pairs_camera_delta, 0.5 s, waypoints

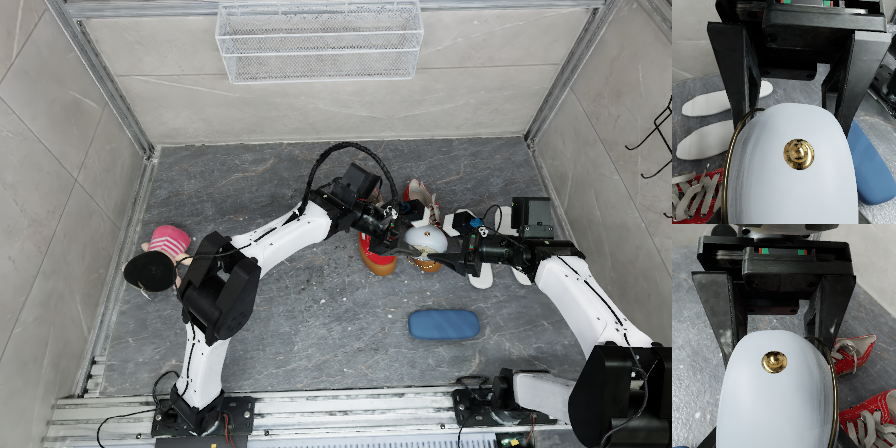R 206 42 814, -85 -5 53, 30 -87 40, 53. L 167 35 827, 88 38 27, -24 86 -45, 53. Camera 900, -1 -53 -85

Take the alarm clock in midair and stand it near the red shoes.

R: position x=+1 y=+1 z=-1 rotation rx=+0.0 ry=+0.1 rz=-0.1 grip=+32 | L: position x=-1 y=-1 z=-1 rotation rx=+0.1 ry=+0.2 rz=-0.1 grip=-7
